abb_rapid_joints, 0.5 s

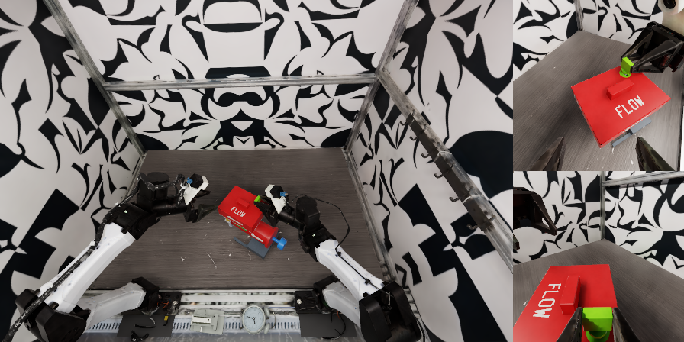R joints 23 59 29 23 -33 -3, 274 -84 245, 55 83 -11, 83 -56 -1, 25. L joints -26 63 61 -30 31 19, 257 79 280, 41 -78 -47, -88 -47 0, 63. Camera -133 -87 921, 62 1 -78, 0 -100 -2
T_ROB_R: MoveAbsJ [23.3,58.8,28.8,22.9,-32.6,-2.8], vmax, fine, tool0;
T_ROB_R: g_MoveTo 25.1;
T_ROB_L: MoveAbsJ [-26.4,62.8,60.6,-29.6,31.1,19.4], vmax, fine, tool0;
T_ROB_L: g_MoveTo 62.9;

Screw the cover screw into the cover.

T_ROB_R: MoveAbsJ [23.5,59.8,27.0,26.3,-32.3,-2.9], vmax, fine, tool0;
T_ROB_R: g_MoveTo 0.4;
T_ROB_L: g_MoveTo 63.4;
